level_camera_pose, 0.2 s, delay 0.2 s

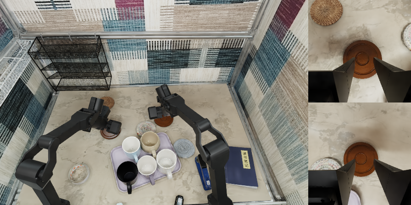R 46 802 577, -8 88 47, 98 -1 18, 37. L -254 816 510, 15 89 44, 95 0 -32, 36. Camera 883, -1 78 63, 100 2 0
R511700394492588547598499518037 L436704378515589544595500468036

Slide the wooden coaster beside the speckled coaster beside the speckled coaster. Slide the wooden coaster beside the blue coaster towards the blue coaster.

R509703396492588546598500518036
